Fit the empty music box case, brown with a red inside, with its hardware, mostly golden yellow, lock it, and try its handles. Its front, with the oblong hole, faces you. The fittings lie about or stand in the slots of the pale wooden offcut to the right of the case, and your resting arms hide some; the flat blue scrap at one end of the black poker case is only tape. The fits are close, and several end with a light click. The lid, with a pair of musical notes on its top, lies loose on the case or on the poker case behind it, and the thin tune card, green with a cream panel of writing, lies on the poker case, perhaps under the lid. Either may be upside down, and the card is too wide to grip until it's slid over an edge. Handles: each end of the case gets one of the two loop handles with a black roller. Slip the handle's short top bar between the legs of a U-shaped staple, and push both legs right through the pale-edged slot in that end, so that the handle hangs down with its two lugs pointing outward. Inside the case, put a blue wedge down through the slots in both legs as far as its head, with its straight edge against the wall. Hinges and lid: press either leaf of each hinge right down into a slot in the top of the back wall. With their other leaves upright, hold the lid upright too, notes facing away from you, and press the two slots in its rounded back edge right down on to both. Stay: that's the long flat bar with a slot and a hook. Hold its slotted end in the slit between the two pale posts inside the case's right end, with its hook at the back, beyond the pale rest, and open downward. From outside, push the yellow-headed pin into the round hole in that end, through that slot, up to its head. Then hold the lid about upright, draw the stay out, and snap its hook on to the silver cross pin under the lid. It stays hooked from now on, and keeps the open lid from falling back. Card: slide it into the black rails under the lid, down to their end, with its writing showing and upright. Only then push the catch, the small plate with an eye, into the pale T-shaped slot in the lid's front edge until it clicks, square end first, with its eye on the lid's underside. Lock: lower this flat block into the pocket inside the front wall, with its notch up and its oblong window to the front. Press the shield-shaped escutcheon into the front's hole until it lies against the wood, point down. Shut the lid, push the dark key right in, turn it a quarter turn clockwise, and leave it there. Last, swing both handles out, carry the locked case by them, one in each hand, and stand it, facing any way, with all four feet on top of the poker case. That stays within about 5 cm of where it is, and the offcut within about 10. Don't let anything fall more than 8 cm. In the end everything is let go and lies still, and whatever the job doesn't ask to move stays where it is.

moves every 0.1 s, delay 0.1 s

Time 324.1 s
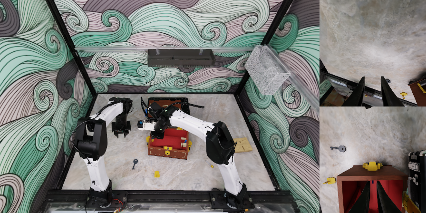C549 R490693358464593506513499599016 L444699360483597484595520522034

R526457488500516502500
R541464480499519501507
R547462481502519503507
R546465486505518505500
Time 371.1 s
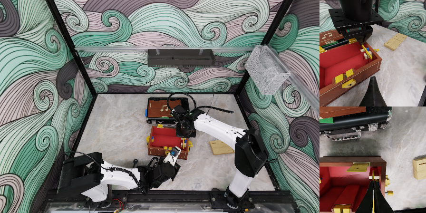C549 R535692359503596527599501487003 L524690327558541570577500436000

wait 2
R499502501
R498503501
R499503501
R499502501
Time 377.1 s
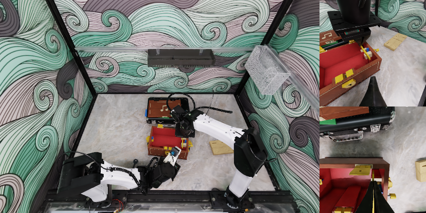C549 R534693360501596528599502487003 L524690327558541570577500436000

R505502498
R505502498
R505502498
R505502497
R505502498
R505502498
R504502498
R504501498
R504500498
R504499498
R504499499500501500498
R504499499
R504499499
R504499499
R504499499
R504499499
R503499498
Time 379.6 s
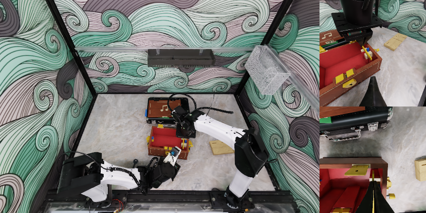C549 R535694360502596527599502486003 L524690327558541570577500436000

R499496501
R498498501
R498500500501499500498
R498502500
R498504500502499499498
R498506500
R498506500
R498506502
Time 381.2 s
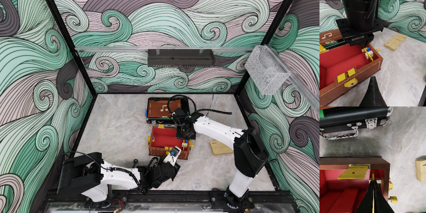C549 R536696359504596527599500486003 L524690327558541570577500436000

R497501503
R498501502
R498501502
R498501502
R498501501
R498501501
R498501501
R498501502
R498501501
R498501501
R498501501
R498501501 L510502490499494498500
R498501501 L520504480499488496500
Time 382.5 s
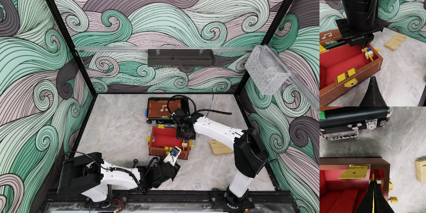C549 R536696359504596528599500487003 L524690327558541570577500436000

R498501501 L521504480499487496500
L520504489499481494500
L517505498499476492500
L521507510501472491500
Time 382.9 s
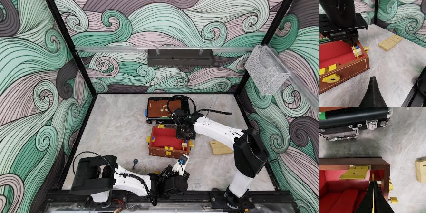C549 R536696359504596529599500487003 L534691319554539574582495443000

L522508517502472490500
L518507529503473490500
L515506536504475490500
L507504533504480493500
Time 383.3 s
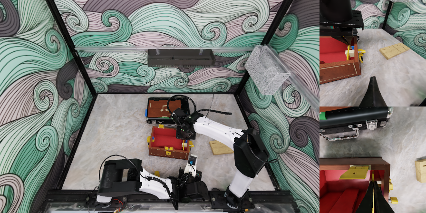C549 R536696359504596529599500487003 L546694322540534585592485463000

L503503533504483495500
L503503531504486496500
L506504532504488496500
L505505532504489497500
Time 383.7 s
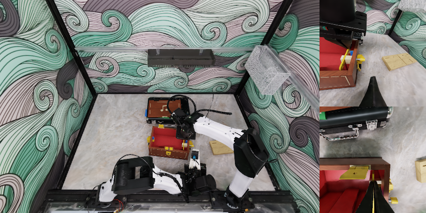C549 R536696359504596529599500487003 L551694331530529591595478476000

L501504524503491498500
L500503520503494499500
L499502518502495500500
L498504518502496501500
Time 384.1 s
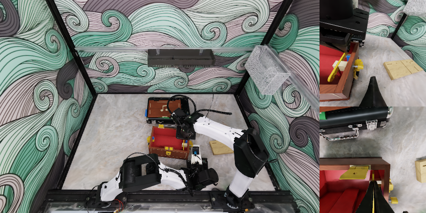C549 R536696359504596529599500487003 L553696337525526593595475482000

L497504515502497502500
L497505513502498503500
L498506512501499503500
L498508513501499504500
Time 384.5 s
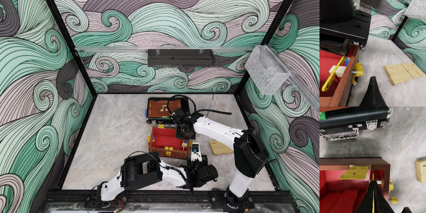C549 R536696359504596529599500487003 L553695341523525594595473483000

L498509514500499504500
L499509513500499503500
L500507510
L500506507
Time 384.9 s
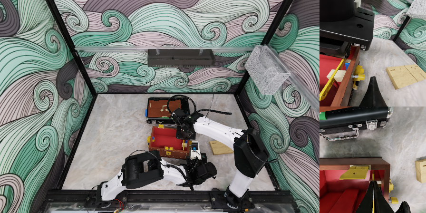C549 R536696359504596529599500487003 L552696344522524594595474485000

L500505505
L500505504
L500506504500500503500
L500506504500500503500
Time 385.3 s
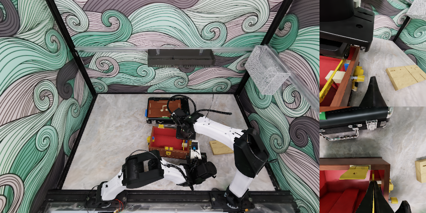C549 R536696359504596529599500487003 L553696344522524594595474484000

L499505504
L499503503
hold
hold
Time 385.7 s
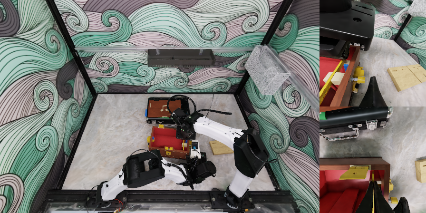C549 R536696359504596529599500487003 L552697345521525595596476485000

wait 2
L496501501
L492502502499500499500
L490502502
L487502502
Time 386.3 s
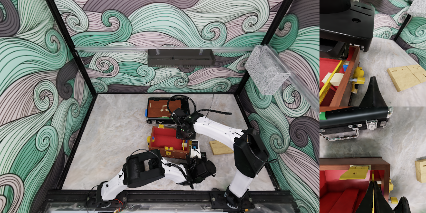C549 R536696359504596529599500487003 L552698345522525594596476484000

L487500501
L489496500
L488493501
L486492502
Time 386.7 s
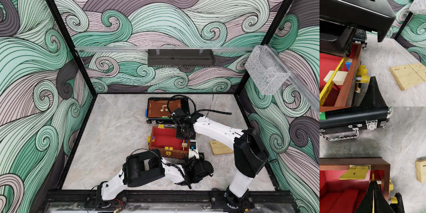C549 R536696359504596529599500487003 L551700346523526594596476484000

L484492502
L483491503
L485490503
L487490503
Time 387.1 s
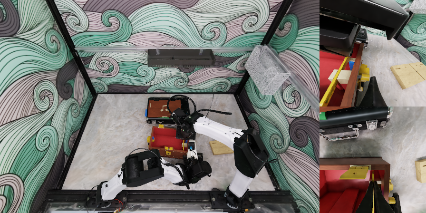C549 R536696359504596529599500487003 L549700345524526594595476483000

L488491503501497500500
L488491504501497500500
L488491504501497500500
L488491504501497500500
L489493503501497500500
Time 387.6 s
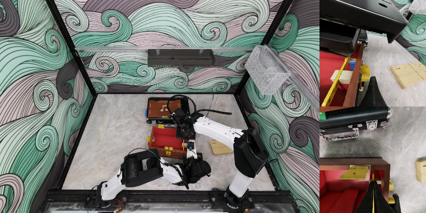C549 R536696359504596529599500487003 L548700345524526593595475482000

L492495502501497500500
L495499501
L496501500
L496500500
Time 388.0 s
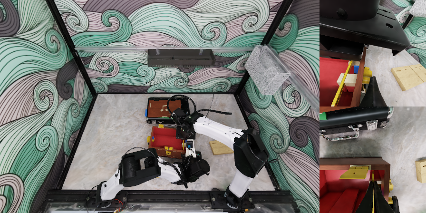C549 R536696359503596529599501487003 L547698346523526594595475483000

L497500500
L497501500
L497500500
L497500500
L498501500
hold
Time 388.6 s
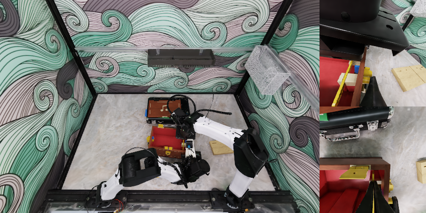C549 R535696360503596529599501487003 L547698346522525594596475484000

R501501498
R501501498
R501501498 L505500494
R502501498 L511499488
R502501498 L511496477
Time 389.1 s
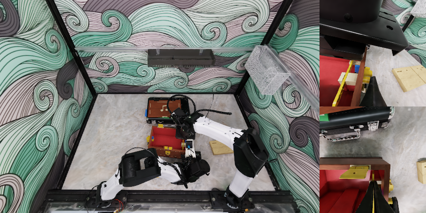C549 R535696360503596529599501487003 L546698346521525594596475485000

R502501498 L512493469499502500500
R501501498 L506493460497507501500
R502501498 L502491455495512502500
R502501498 L497489455494514502500
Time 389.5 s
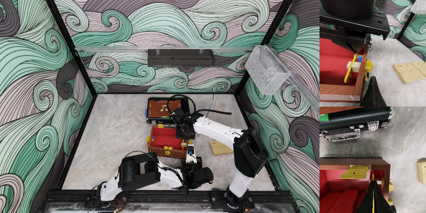C549 R535696360502596529599502487003 L544697338519525595597482486000

R502501498 L491491458494517503500
R501501498 L489495459493520505500
R501501498 L494500466493519505500
R501500499499500499514 L497498473493522506500
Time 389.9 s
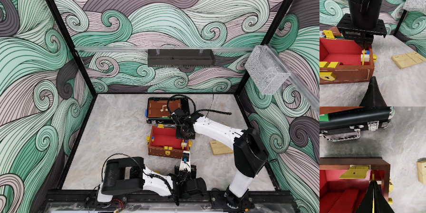C549 R535696360502596529599502487003 L536693327526528592596487476000

R501500499500500500514 L496498478493525507500
R501499499500500500511 L494495483493528510514
R501494499 L500488486493530510506
R501483497 L509481493494529512505
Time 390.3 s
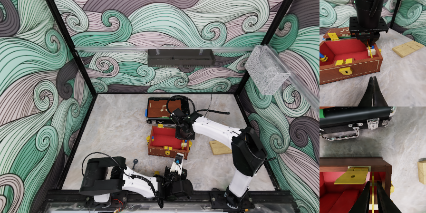C549 R535698360503596528599500487016 L526692323536535586592498462005

R501472496 L511480498495529514500
R501461494 L506484504496530517506
R500451494 L500488508498532518506
R502447503504499502496 L495492511500533517507
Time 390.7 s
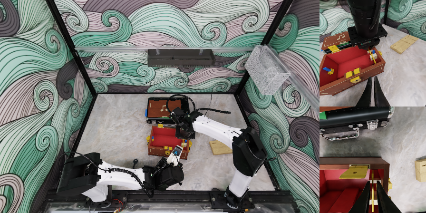C549 R535695360504596528599500487016 L522684328545543579585508447008

R505447511506498502500 L494494512501533515500
R507455512506498501500 L501496506501531511500
R510465522507498500500 L502495507503531508505
R512473530507497500500 L501493508504532506505
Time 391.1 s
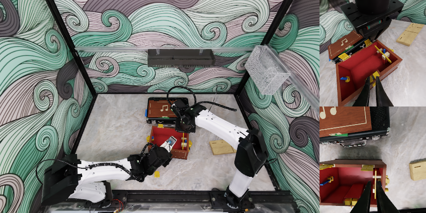C549 R534683364501595532599503488012 L512683338549550572573521435014

R511477536507497499500 L499491512505531504500
R509485541507497499495 L500487513507532502505
R506490542507496499495 L501486513509533500505
R505491544508496499500 L501487514511533500500
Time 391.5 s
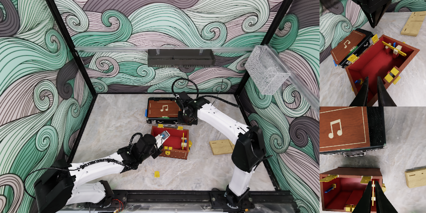C549 R537680375501593536599503489007 L502684347552554566561530427020

R504491546508496500500 L501485515513533498500
R503491547509496500500 L503481517515533496500
R503492547509496500500 L504482518516533496500
R503495547510496500495 L503484519518533496508
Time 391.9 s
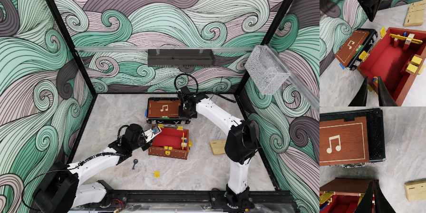C549 R539683388501592540600502492005 L492686357558554561549537421021

R503497548510496500495 L503482521520533496508
R503497546510497500500 L504476522522532495500
R502497545511497500500 L504472525524532494500
R502498544511497500500 L503470527527531493500
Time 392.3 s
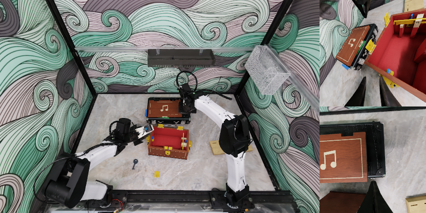C549 R541687400502590544600501494000 L483690365564553555535543417028

R502496539511497500500 L504471524526529493500
R501495533511497500500 L501475524527529494505
R501494526511498500500 L499475525529529494505
R500490520510498500500 L501475522527526494500
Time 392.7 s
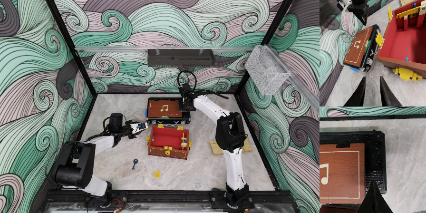C549 R542692409501587549600501497000 L477691374572547552523554419031

R501493516508499499500 L499478521529526495500
R503497514506500498500 L498480522531527495500
R504498512505500498500 L494484526534527496500
R504498510505500498500 L491487526535527496500
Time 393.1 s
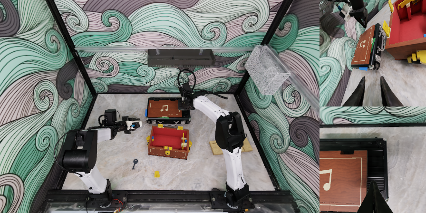C549 R541692413500585553600501499000 L470692383578539550513568428032

R505495508504501499500 L495487520536527496500
R504493507504501499500 L497487517537526496500
R504492506504501500500 L503485508530522496500
R504492506503501500500 L504487505530522496500
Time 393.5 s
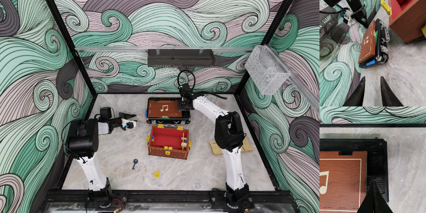C549 R541693414500584554600500499000 L464695392583529548503583444032

R504492505503501499500 L504487505530521496500
R504492504 L503489505526519496500
R502492504 L503492502526518497500
R500493503 L505491499525518497500
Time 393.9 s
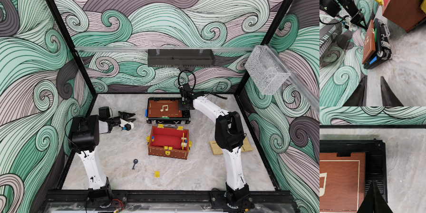C549 R542693415501583555600499498000 L462696396586522545498591459032

R500493502 L506492499525518497500
R499494502 L506492497521516496500
R499494502 L506493496521516496500
R499494502 L506493495522516497500
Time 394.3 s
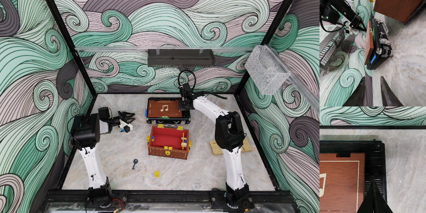C549 R542693415502583556600499498000 L461698398588517544495596473032

R499495501 L506496495522516498500
R500497500 L506496495522515498500
R500498500 L506494494518514497500
R500498500 L507492492514514497500
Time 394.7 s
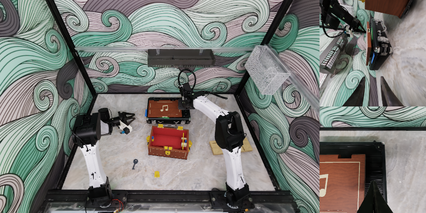C549 R542692415502583556600499498000 L460700399590512542493599486032

L507490491511513497500
R500498500 L507490491509513497500
L507492491508512497500
L507493491507512497500
